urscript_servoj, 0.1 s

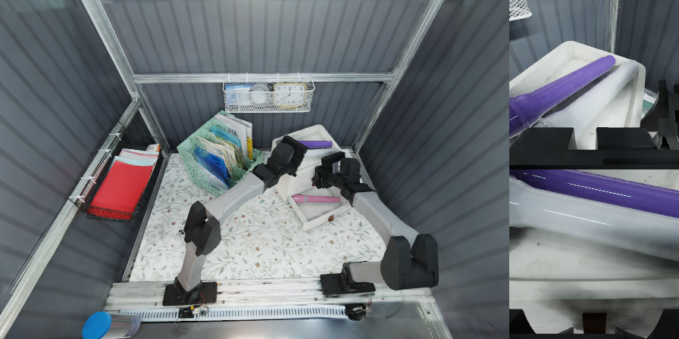R joints 1 78 54 -7 -18 -10, 393 -251 170, 80 32 -51, 37 -93 -1, 46. L joints -48 119 111 -13 0 1, 413 -147 253, 64 -69 -34, -74 -68 -1, 0. Camera -107 54 899, 62 -3 -79, -6 -100 -1
servoj([0.0204, 1.3682, 0.9390, -0.1293, -0.3120, -0.1758]) # right
rq_move(96) # right
servoj([-0.8315, 2.0741, 1.9377, -0.2183, -0.0061, 0.0119]) # left
rq_move(255) # left

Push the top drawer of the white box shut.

servoj([-0.0076, 1.3259, 0.9477, -0.1751, -0.3333, -0.1807]) # right
rq_move(70) # right
servoj([-0.8291, 2.0925, 1.9051, -0.2364, -0.0068, 0.0018]) # left
